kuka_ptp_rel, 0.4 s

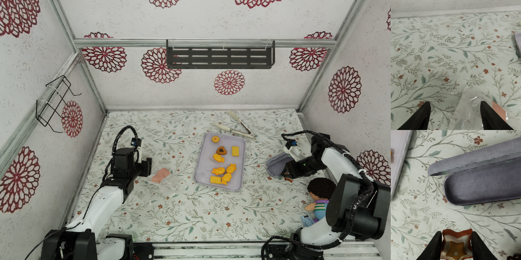R joints -19 89 60 -56 -20 -30, 290 -342 85, 22 28 -93, 25 -94 -23, 37. L joints -4 66 31 -2 3 2, 337 271 126, 80 -11 -59, -14 -99 1, 62. Camera -139 59 877, 65 -1 -76, -1 -100 0

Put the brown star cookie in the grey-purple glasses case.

R: PTP_REL {A1 -0.19, A2 0.25, A3 -0.61, A4 0.25, A5 -0.35, A6 -0.36}
R: GRIP(31.6)
L: GRIP(60.9)
